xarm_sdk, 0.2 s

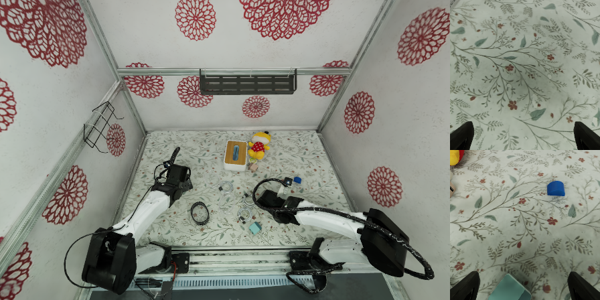R 242 -201 87, 69 -31 -66, -39 -92 2, 81. L 303 286 111, 60 24 -77, 38 -92 1, 93. Camera -134 62 879, 64 -1 -77, -2 -100 0
right.set_servo_cartesian([242.1, -200.8, 87.3, 178.4, -48.9, -21.9])
right.set_gripper_position(743)
left.set_servo_cartesian([302.7, 286.1, 111.4, 179.2, -39.9, 22.9])
left.set_gripper_position(850)

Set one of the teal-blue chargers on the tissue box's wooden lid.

right.set_servo_cartesian([208.5, -180.1, 88.1, 177.3, -42.7, -27.2])
right.set_gripper_position(683)
left.set_servo_cartesian([274.3, 265.4, 107.9, 180.2, -29.3, 23.8])
